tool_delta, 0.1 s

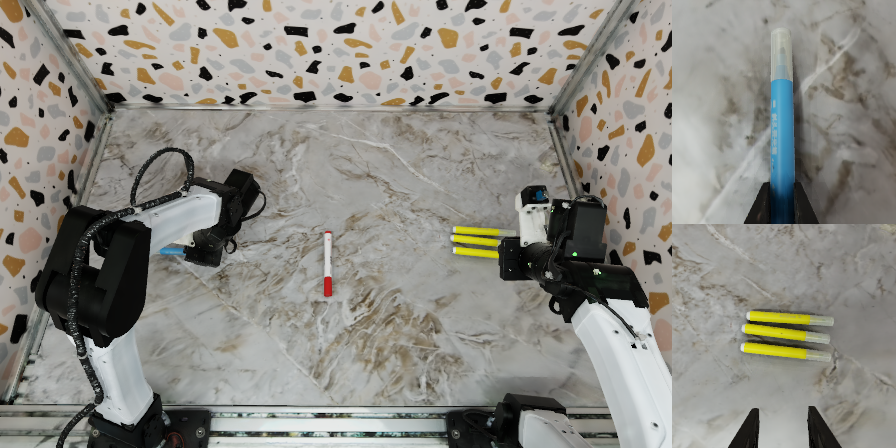R 313 676 314, -1 81 58, 100 0 2, 32. L -288 798 366, -53 84 9, 6 -7 100, 14. Camera 819, 0 88 47, 100 0 0

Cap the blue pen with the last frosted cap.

R500500500500500500501 L507489508505505505486
